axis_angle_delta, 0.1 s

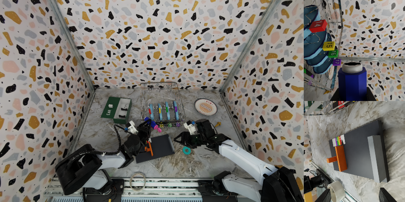R 215 -101 121, 20 72 -66, 1 -68 -73, 60. L 295 73 193, 91 -42 -1, 3 4 100, 28. Camera -110 67 870, 64 -1 -77, 1 -100 2

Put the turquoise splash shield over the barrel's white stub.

right position: -2.2 -6.9 -3.3; rotation: -0.96 -0.07 0.28 32.4; gripper: 6.3
left gripper: 1.6
